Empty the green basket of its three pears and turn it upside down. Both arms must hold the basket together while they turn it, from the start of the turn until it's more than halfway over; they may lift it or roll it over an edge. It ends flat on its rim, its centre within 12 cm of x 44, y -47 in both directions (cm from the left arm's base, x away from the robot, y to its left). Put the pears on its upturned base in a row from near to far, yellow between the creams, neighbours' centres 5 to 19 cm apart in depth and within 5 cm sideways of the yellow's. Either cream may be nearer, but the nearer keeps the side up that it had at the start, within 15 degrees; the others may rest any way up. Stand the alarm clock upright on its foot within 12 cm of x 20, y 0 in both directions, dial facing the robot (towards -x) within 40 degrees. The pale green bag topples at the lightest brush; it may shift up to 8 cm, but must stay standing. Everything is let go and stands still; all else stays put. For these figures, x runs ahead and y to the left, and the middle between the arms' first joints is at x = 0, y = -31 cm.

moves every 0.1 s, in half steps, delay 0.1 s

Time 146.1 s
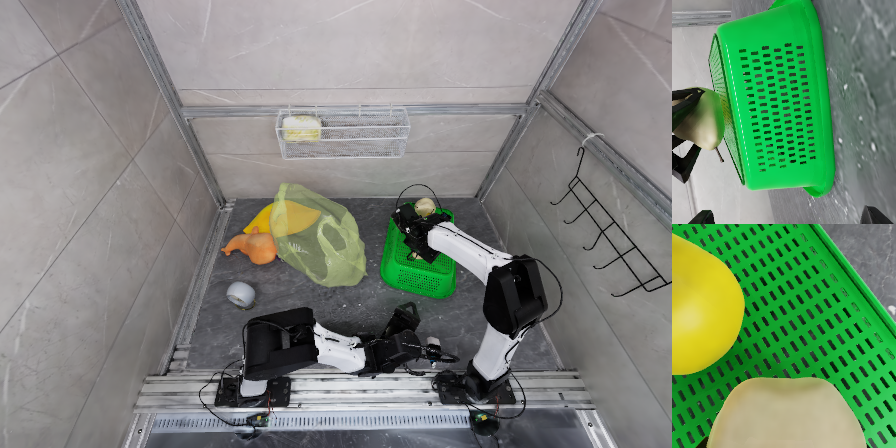C550 R577691380546579540567499425059 L554699327550539577478592468067

R506502492499502492500
R506502492497502492500
R506500494
R505500496
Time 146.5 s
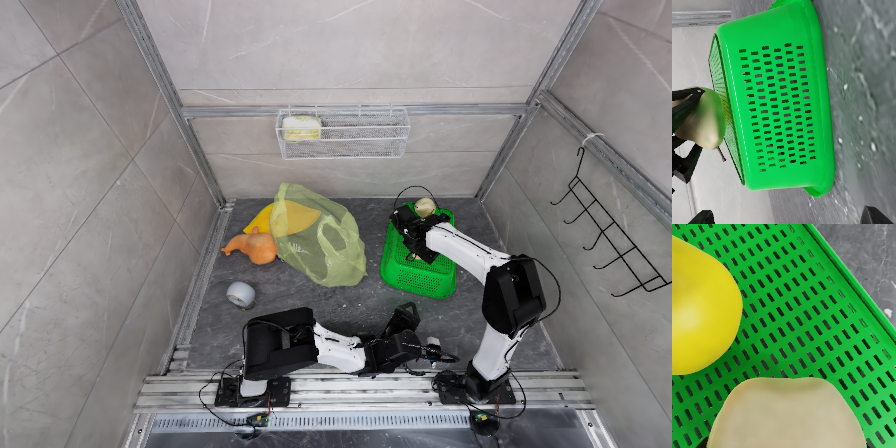C550 R577692380549578540566497425059 L554699327550539577478592468067

hold
R500496500
R499496503
R497496503
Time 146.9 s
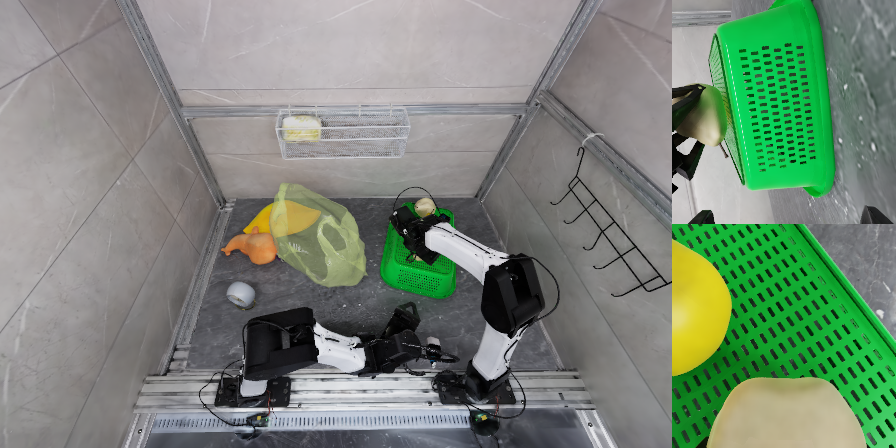C550 R578692379550578539566496425059 L554699327550539577478592468067

R499496503
R497496503
R497496503
R497496503
R497496503
R499496503
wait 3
R498498501501498502532
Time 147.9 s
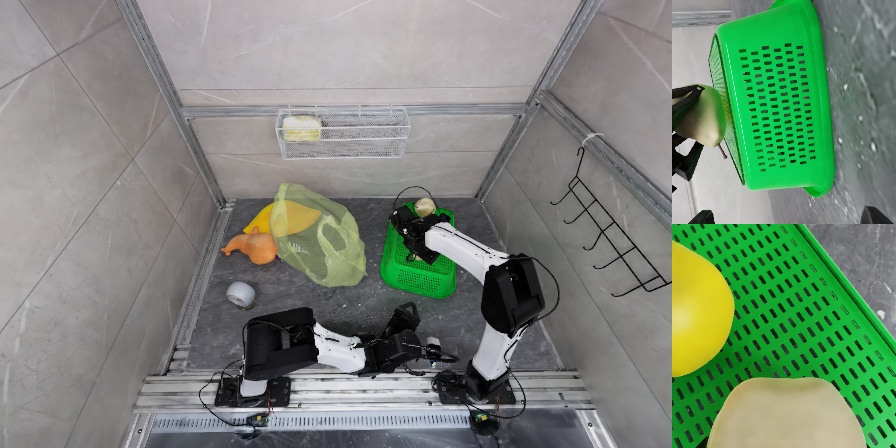C550 R578692379550577539566496425059 L554699327550539577478592468067

R498498501501498502532
R500498500501500502519
hold
hold
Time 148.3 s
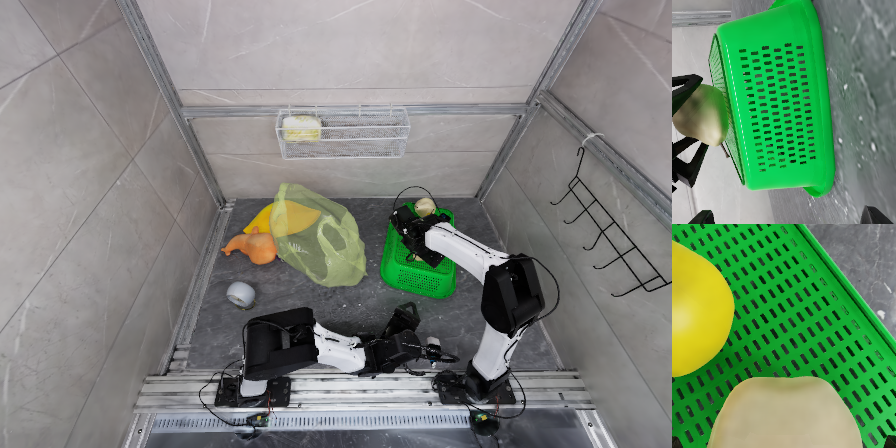C550 R577691379549577539566496425090 L554699327550539577478592468067

hold
R494482494
R490466489
R478426478
R470398468
R496396451
R531410435
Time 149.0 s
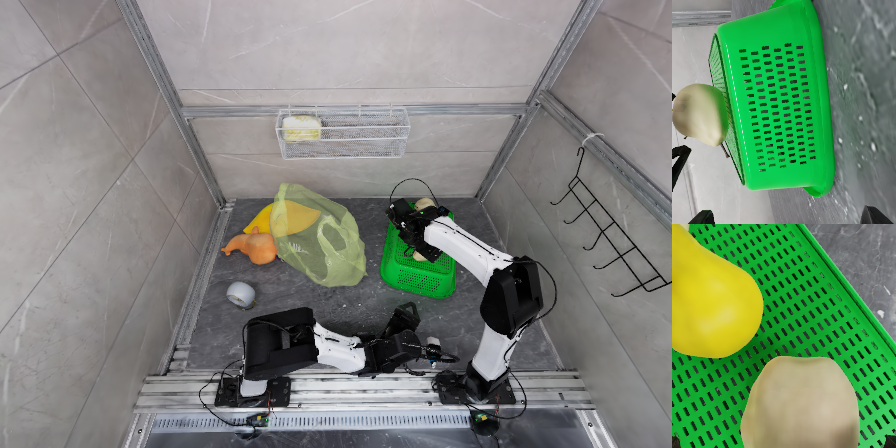C550 R572678378547577543568500426090 L554699327550539577478592468067

R571446423492504496500
R586468429492504496500
R595488437492504494500
R564502459492500494500
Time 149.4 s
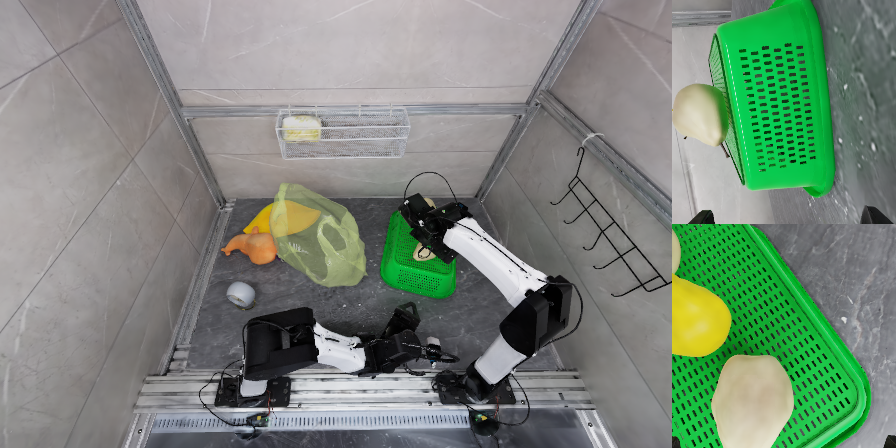C550 R583669368548577542566500425090 L554699327550539577478592468067

R552504466492498496500
R545504470493496498500
R551504468
R546498474
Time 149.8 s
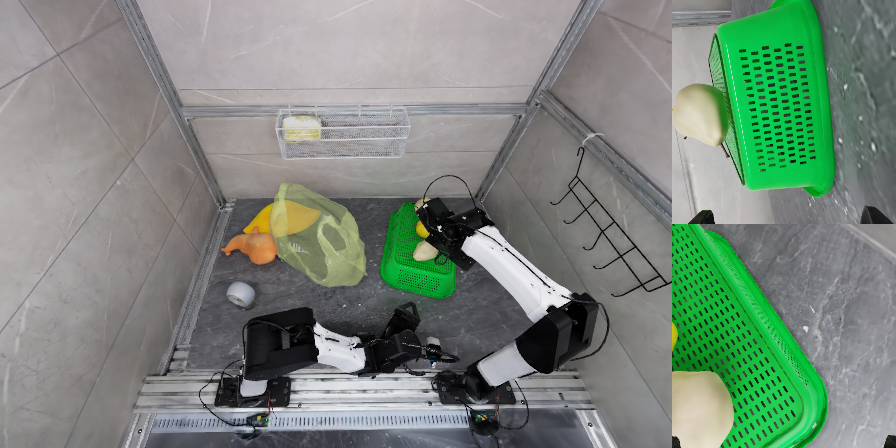C550 R592668362550577539566496425090 L554699327550539577478592468067

R535500480
R523506488
R518510490
R515510493
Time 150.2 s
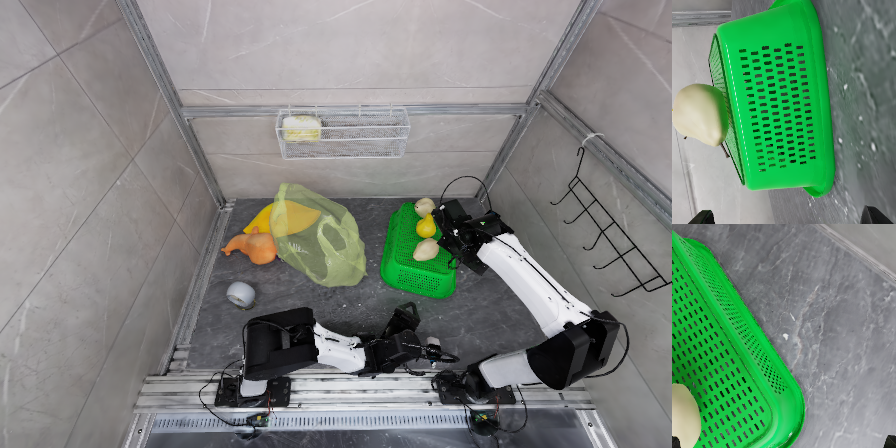C550 R596667359550577540566496425090 L554699327550539577478592468067

R516508492
R518506492
R518506490
R516506490
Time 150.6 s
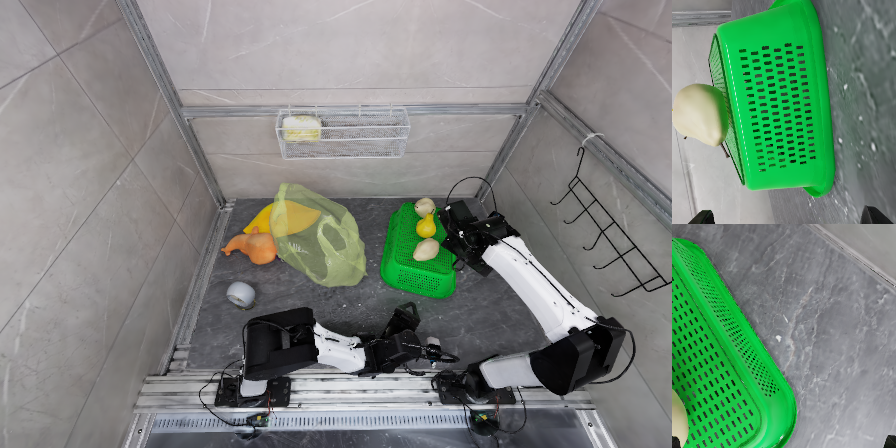C550 R599667358550577539566496425090 L554699327550539577478592468067

R511508494
R506508498
R503510501
R503510501
